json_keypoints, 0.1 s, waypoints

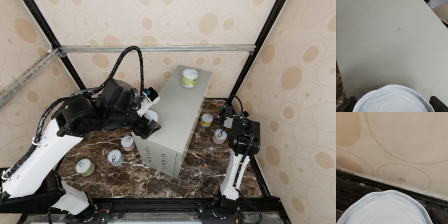R 456 -553 35, 19 -82 -54, -97 -24 4, 88. L 248 -1 390, 46 -54 -71, -76 -64 0, 82. Camera -57 -59 799, 64 -1 -77, -2 -100 0
{"right": {"points": [433.6, -454.3, 99.3, 508.4, -539.9, 32.9, 403.3, -566.1, 36.8]}, "left": {"points": [193.3, 64.5, 475.0, 209.3, -33.2, 390.3, 286.9, 32.2, 390.4]}}

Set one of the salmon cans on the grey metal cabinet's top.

{"right": {"points": [435.4, -455.1, 98.5, 498.5, -541.7, 31.7, 422.9, -562.8, 33.7]}, "left": {"points": [188.0, 72.9, 476.9, 198.7, -29.6, 391.8, 287.7, 47.2, 391.8]}}
